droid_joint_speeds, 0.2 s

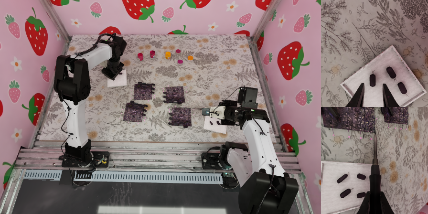R joints -8 47 27 -42 -19 -95, 207 -278 81, 51 27 -82, 86 -6 51, 15. L joints -16 125 98 -57 -19 -75, 433 242 38, 17 29 -94, 87 -49 0, 27. Camera -168 -40 832, 46 2 -89, 2 -100 -2

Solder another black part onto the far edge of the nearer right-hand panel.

[0.00, 0.00, 0.00, 0.00, 0.00, 0.00, 1.00, 0.00, 0.03, -0.04, 0.06, 0.00, -0.01, 0.72]
